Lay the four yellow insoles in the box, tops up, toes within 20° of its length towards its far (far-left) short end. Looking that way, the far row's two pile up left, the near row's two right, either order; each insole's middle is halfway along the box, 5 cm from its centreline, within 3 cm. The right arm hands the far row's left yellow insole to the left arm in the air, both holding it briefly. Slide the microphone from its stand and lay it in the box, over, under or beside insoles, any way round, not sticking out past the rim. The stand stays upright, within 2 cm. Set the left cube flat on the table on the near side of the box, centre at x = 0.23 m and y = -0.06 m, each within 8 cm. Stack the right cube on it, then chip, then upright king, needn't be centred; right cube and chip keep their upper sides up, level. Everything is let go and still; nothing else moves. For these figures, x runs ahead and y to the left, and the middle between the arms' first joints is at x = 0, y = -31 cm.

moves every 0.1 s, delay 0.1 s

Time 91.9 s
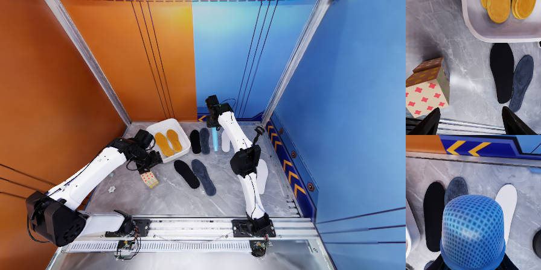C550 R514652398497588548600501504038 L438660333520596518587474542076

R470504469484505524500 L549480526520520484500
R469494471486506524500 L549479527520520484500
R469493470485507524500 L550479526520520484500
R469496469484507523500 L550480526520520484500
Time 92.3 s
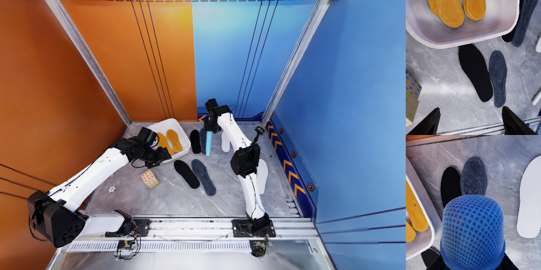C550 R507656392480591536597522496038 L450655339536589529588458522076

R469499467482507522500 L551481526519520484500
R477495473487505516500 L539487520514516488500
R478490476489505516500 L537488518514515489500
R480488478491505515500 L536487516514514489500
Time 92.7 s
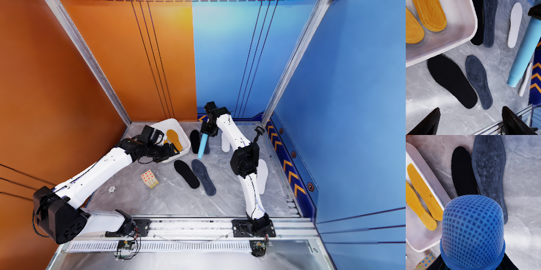C550 R500661386468591524592536485038 L460652345549580534584447505076

R480487478491505515500 L537486516514515489500
R484485483494503511500 L529490512511512491500
R484484485496503511500 L526491510509511492500
R486485485497502510500 L524490509509510493500
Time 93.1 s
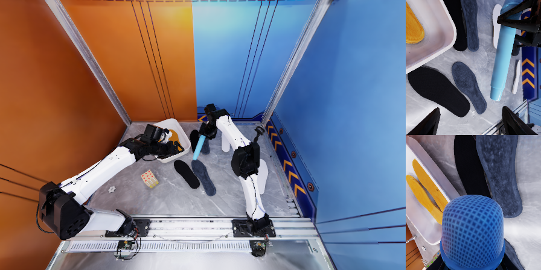C550 R496662383459589519587545477038 L466650348557574536581441493076

R487487484497502510500 L524490508509510493500
R488485486498502509500 L524491508509509493500
R488484488499502508500 L523489507509509493500
R488483489499501508500 L522490507508508493500
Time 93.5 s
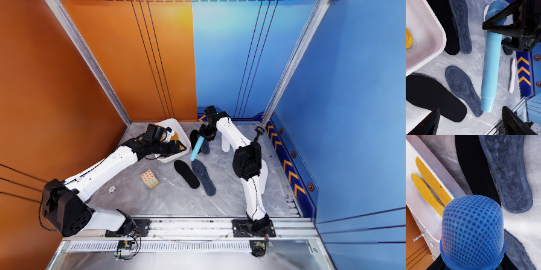C550 R494663381455587518583549473038 L469649350561571536578439487076

R488484488499501508500 L521491507508508494500
R489485488499501508500 L520491506507508494500
R492485489499500506500 L518491505507507495500
R493483491500499504500 L515491503506506496500
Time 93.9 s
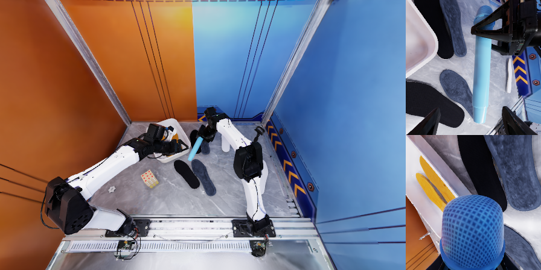C550 R492664380450585517579553470038 L472649351564568536576437482076

R495482492501499503500 L514491503506506496500
R495483491 L513492502505505496500
R495483491 L513492503505505496500
R496485491 L512492502505505496500
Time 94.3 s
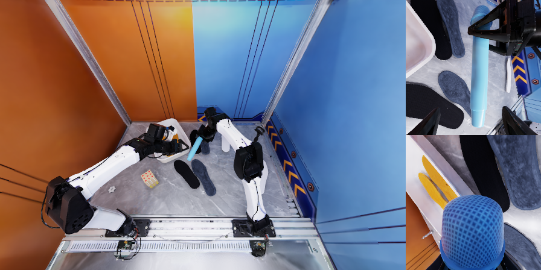C550 R491662379449584518578554470038 L473648351565567536575437480076

R499491493 L510493502504504497500
R501499496 L507495502503503498500
R502505497 L504497501
R502507498
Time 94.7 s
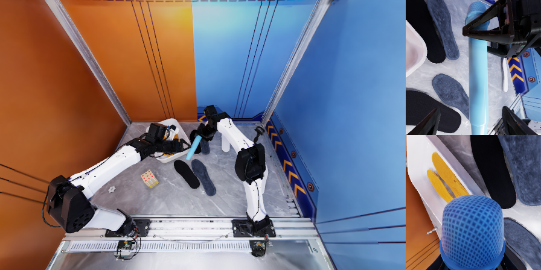C550 R490658378447583519578556472038 L475647352568564536572436475076

R502506499
R501505500
R501504500
R501503501
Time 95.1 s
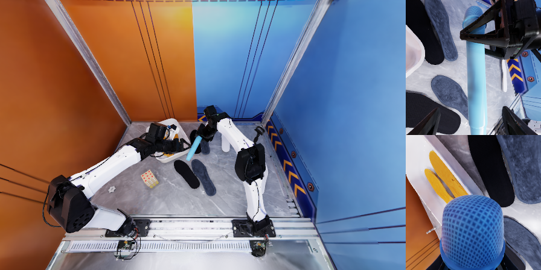C550 R490658377447583518578556471038 L476647352569563536572436475076

R501503501
R500503501
R500503501
R500503501
R500503501
R500503501
R500503501
R500503501
R500503501
R500502501
R500503501
R500502501 L510506503
L518510506
L518510507
L517508512
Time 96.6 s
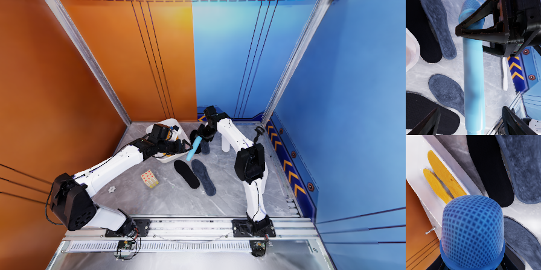C550 R490659377448583517578555471038 L479649351569565533573436474076

L514503514502497498500
L515501515503497498500
L512500512503497498500
L509499512502497498500
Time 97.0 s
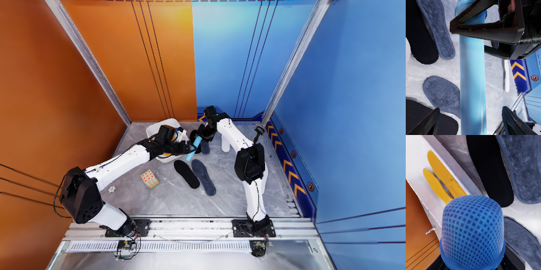C550 R490659377448583517578555471038 L484654353568565532573436475076

L508499512502497498500
L508500512502497498500
L508501511502497499500
L508502510502498499500
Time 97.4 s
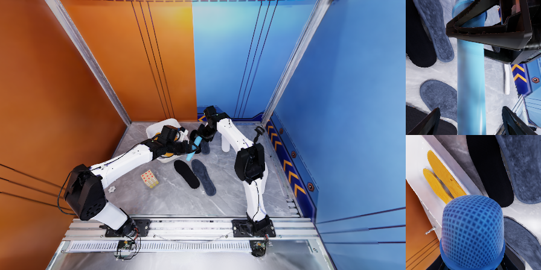C550 R490659377448583517578555471038 L486655354568565533573436475076

L508501511502498499500
L506499510502498498500
L504497508502498498500
L502496507502497498500
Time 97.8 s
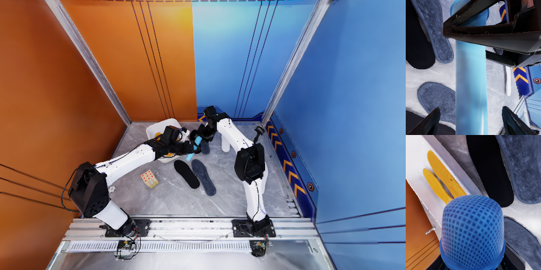C550 R490659377448583517578555471038 L487656355568565533573436475076

L502496506502498499500
L501497506
L501497505501498499494
L501497505501498499494
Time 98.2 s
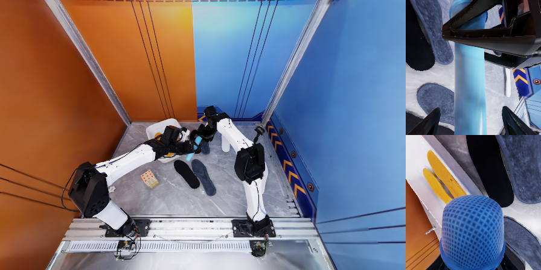C550 R490659377448583517578555471038 L488656356568565534573436475073

L501497505501498499488
L501498503501499499488
L500500502500500500488
L500501500500500500488
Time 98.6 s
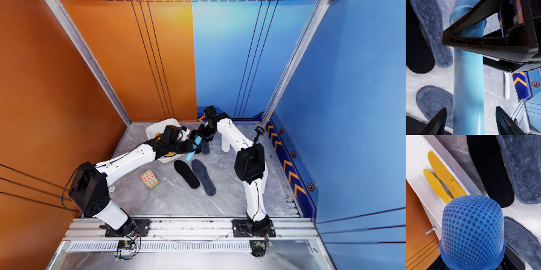C550 R490659378448583518578555471038 L488655357568563536573436475057

L500501500500500500488
L499501499500500500488
L499501499499500500488
L499501499499500500488
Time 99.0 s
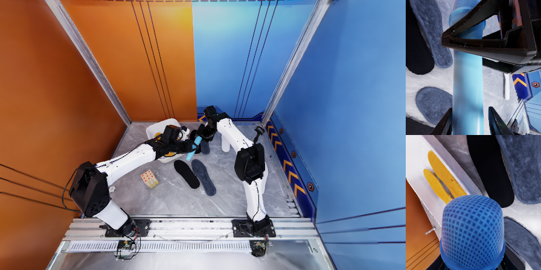C550 R490659378448583518578555471038 L488655357568563536573436475038

L499501499499500500488
L500500498500501500488
L501500498500501500488
L501500498500501500494
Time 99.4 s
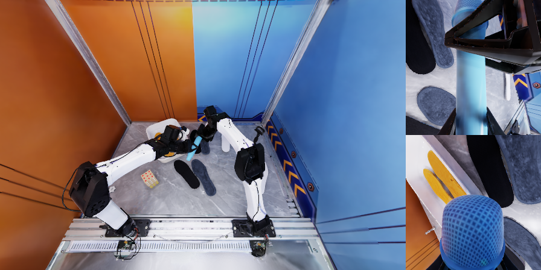C550 R490659377448583518578555471038 L488655357568564536573436476031

L500500498500501500494
L501500498500501500494
L500500498500501500504
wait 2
R499500500500500500531
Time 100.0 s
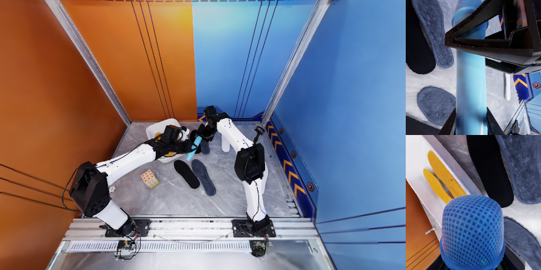C550 R490659377448583518578555471038 L488655357568564536573436476031

R500501500500500500531
R500501500500500500519
hold
hold
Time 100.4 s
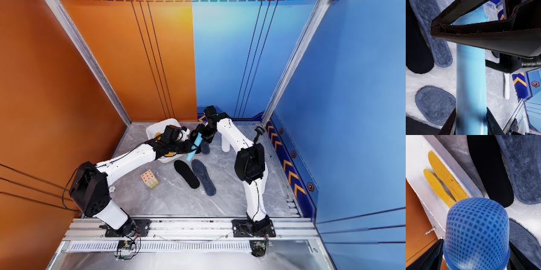C550 R490659378448583518578555471067 L488655357569564535572436475031

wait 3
R507490496
R515479494
R525473487501499498500 L491503507500495503500
R536467483504498496500 L483506513500491507500
R533469483505498496500 L482506513500491507500
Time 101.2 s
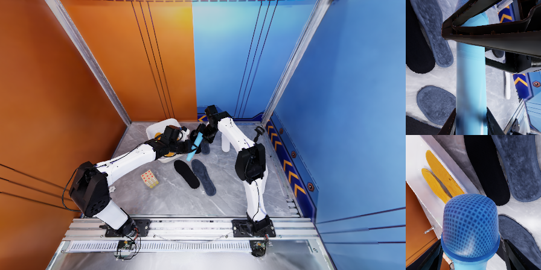C550 R495656376449584517579554471067 L487656357567565537574437476031

R536479477508496492500 L478508517500489509500
R537493474510495488500 L473508522500486510500
R538503474509495487500 L471507525500485511500
R540502479513495486500 L469507528501484512500
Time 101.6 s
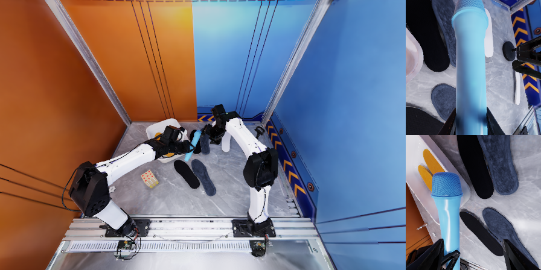C550 R505654367455588519584548476067 L481659360557571541581444484031

R541500484516495486500 L468509530500483512500
R539499485516495486500 L469511527500484512500
R540498486516495486500 L467513528499483513500
R541499486517494486500 L467512527499482513500
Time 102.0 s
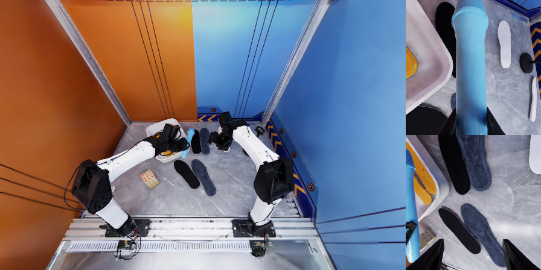C550 R514657361464590525590540484067 L475661365545575548588452492031

R539500486515495486500 L468510527500483512500
R540501485515495485500 L466511526500482512500
R540500486516494485500 L464512527500481512500
R539502486515495485500 L466511526500482512500
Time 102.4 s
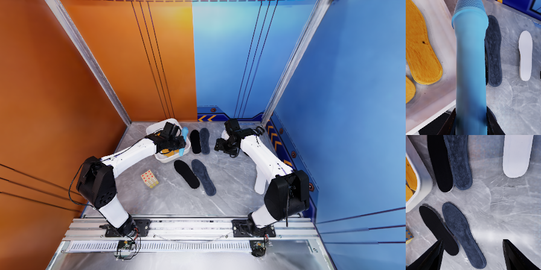C550 R527660354475590534596529494067 L466665372528580553593464505031

R540501485515495485500 L465511526500481512500
R540501485515494484500 L464510526500481513500
R538502486514495485500 L465509524500482512500
R539502485514495485500 L464511524500481513500
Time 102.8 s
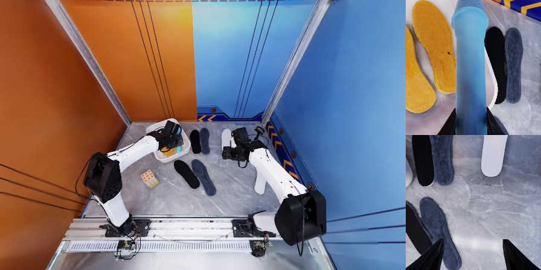C550 R537662348483589542598518501067 L459668378513582556595474516031

R540503485515494484500 L462512523499481513500
R538503485514494485500 L464512522499481513500
R526499493511496489500 L462516522500479515500
R513495501507497492500 L460519521500477517500
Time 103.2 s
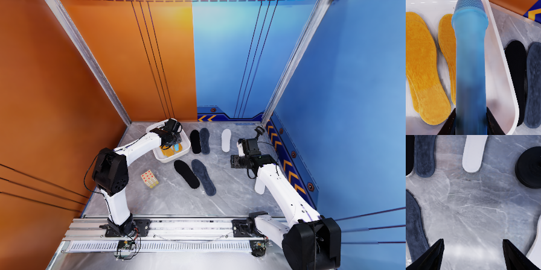C550 R549665340493585552600504507067 L451671385494583556594485531031

R506495505505498495500 L461525520500478516500
R505497503503499497500 L461528518500479515500
R504497502503500498500 L465532514500484511500
R504498501 L469534513501488508500
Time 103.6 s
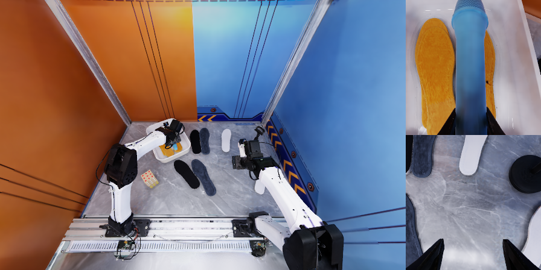C550 R549664342494584554600501510067 L443680390476582553590498545031

R503498500 L477536511502492505500
R503499499 L482541509502494504500
R502499499 L486533506502495503500
L489521505502495503500
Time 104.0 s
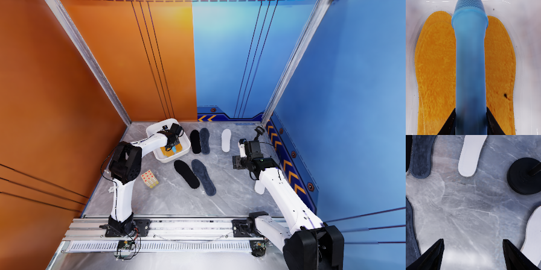C550 R550664342495583556600500509067 L440690391472581552588500547031

L489509505502495503500
L489507504501495503500
L489507502500495503515
L489507502500496503515
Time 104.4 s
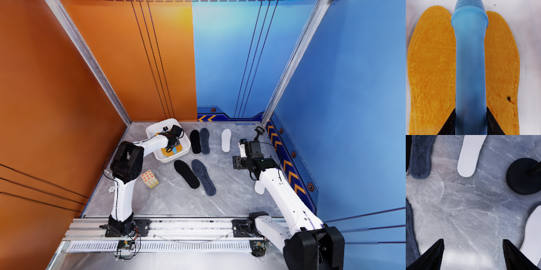C550 R550664342495583556600500509067 L440691392472580553588499548035

L490506502500496502510
L493504501500497502500
L497502501
hold
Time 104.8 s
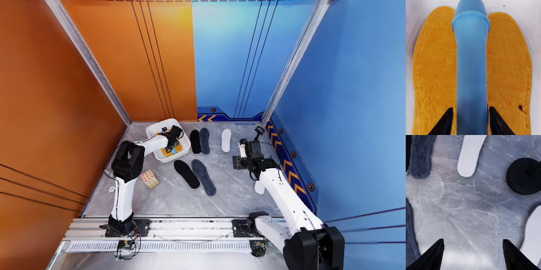C550 R550664342495583556600500509067 L437693392468579552586502551045

L500485499
L499471498
L494460491497506500511
L489450485494512501511
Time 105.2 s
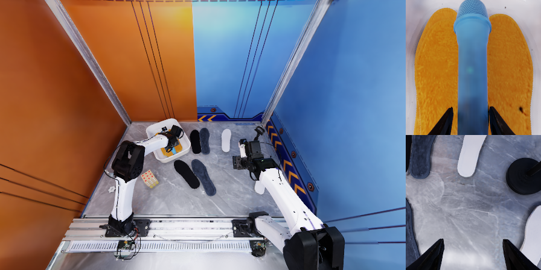C550 R550664342495583556600500509067 L436691392467580551586503551050

L489452485495513501506
L487455480493517501500
L485466472490520502500
L487478470488519502500
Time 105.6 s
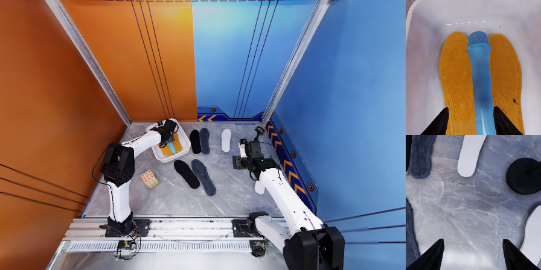C550 R550664342495583556600500509067 L431677390471580552591505542055

L484481466487521502500
L482482464487524502500
L488487468489520501500
L486488468490522501500
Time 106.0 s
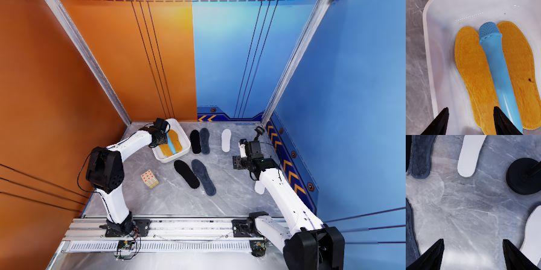C550 R550664342495583556600500509067 L423672381476585547596512527055

L485491466490524501500
L489495469490521501500
L486493468491521500500
L486493467491523500500
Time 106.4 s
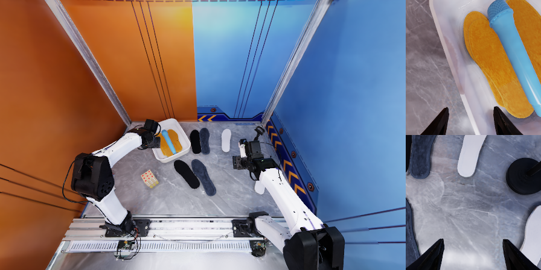C550 R550664342495583556600500509067 L417671375480588543598517511055

L487496467491521500500
L485494466491522500500
L485495464491524500500
L488497466492521499500
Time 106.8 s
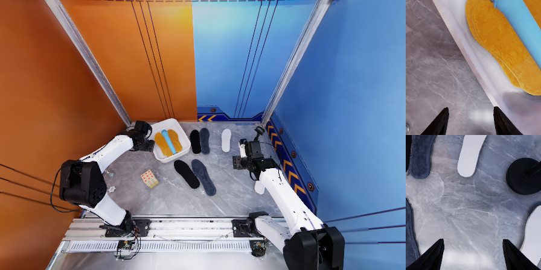C550 R550664342495583556600500509067 L410671367484591539598519496055

L486497464491522499500
L486497463491524499500
L489498466492522499500
L488499463491523499500
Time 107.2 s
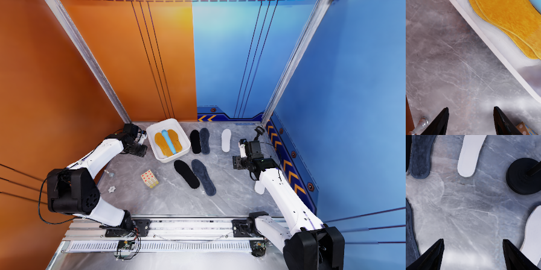C550 R550664342495583556600500509067 L400671357487594532595521478055

L488500463491525499500
L491501466492522499500
L489504464491523499500
L489505463491525499500
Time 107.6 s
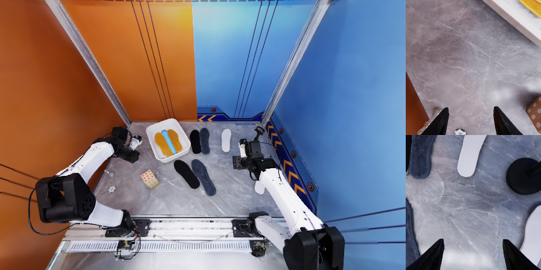C550 R550664342495583556600500509067 L392671349489596526590521462055

L492505468492522498500
L491507466492523498500
L491509466491525498500
L494509469492521497500
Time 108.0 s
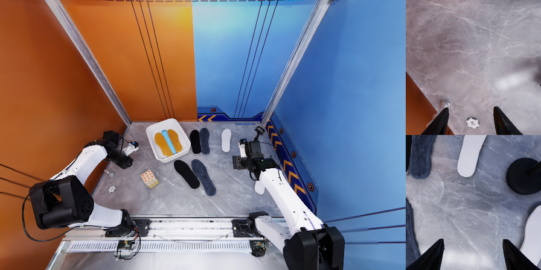C550 R550664342495583556600500509067 L386674342490598519583519448055

L493511468492522497500
L492513468492524497500
L494512470493521497500
L492512470494523497500
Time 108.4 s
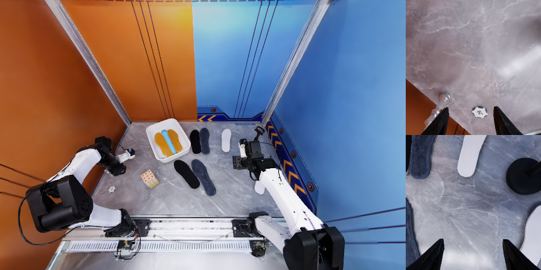C550 R550664342495583556600500509067 L378678333491599511574515434055

L491513470493524498500
L493511473494521498500
L491512473494522498500
L491512475494522499500
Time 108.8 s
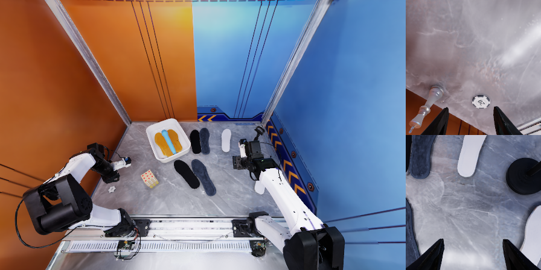C550 R550664342495583556600500509067 L372683324491600504561509421055

L490513474494521499500
L497510482496517498500
L499509485496515497500
L500509487497513497500
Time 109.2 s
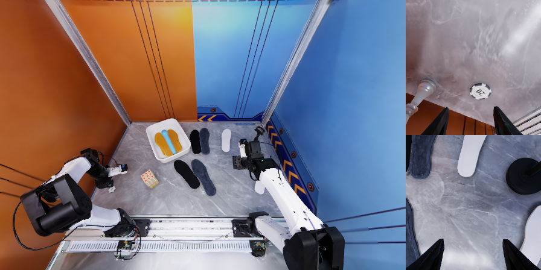C550 R550664342495583556600500509067 L366685318489599500549506413055

L500510486496512497500
L502510486496511496500
L504509488497510496500
L505508489497509496500
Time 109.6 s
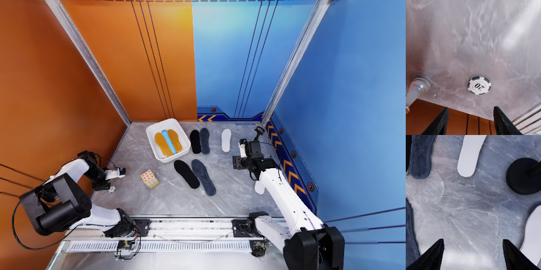C550 R550664342495583556600500509067 L363687316488599498544504410055

L506508489497508496500
L506508489497508496500
L506508489498507496500
L508507491498506495500
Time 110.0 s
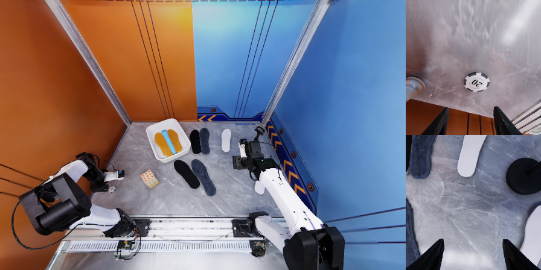C550 R550664342495583556600500509067 L361688313486599496539502408055

L509505494499505495500
L511504496499504495500
L511503496500504495500
L511503496500503495500
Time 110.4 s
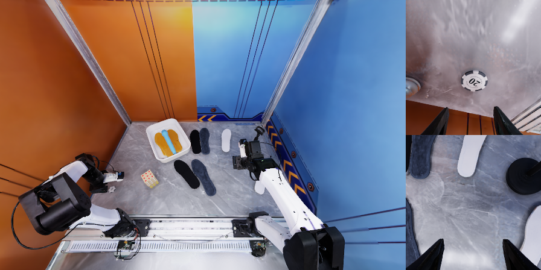C550 R550664342495583556600500509067 L361689313486599495537501407055

L511503496500503495500
L511503496500502495500
L509502497500502496500
L507500498501501497500
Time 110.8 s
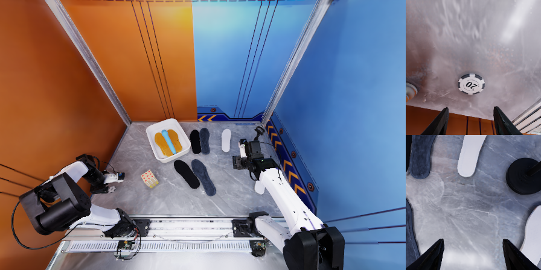C550 R550664342495583556600500509067 L362690312489599495535499406055

L505499499
L503498499
L501497500
hold
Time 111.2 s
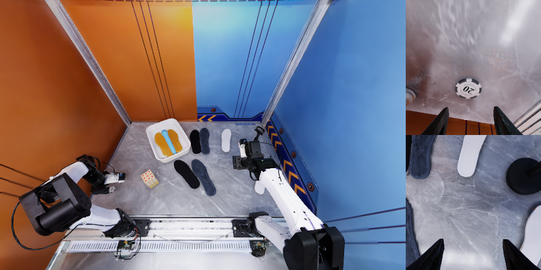C550 R550664342495583556600500509067 L363690312490599496534500406055

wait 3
L499502501
L500504501
L500506502
L500508503
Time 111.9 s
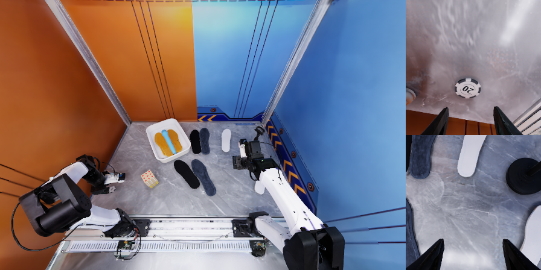C550 R550664342495583556600500509067 L364690311491599495534499406055

L499509504
L498511505
L498512505
L498513505
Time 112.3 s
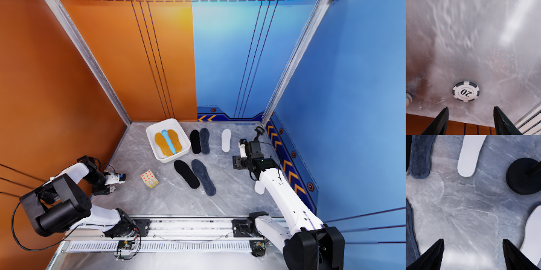C550 R550664342495583556600500509067 L364692311491599496534499406055

L498514504
L498514504
L498514504
L498514505
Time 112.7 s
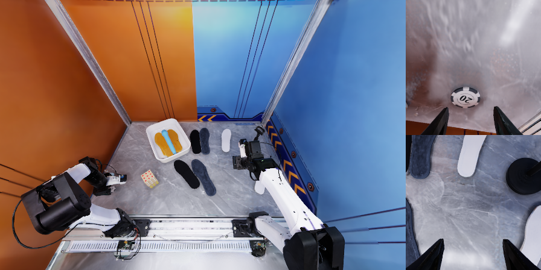C550 R550664342495583556600500509067 L364694311491599496534499406055

L498513505
L498513505
L498513504
L499513504
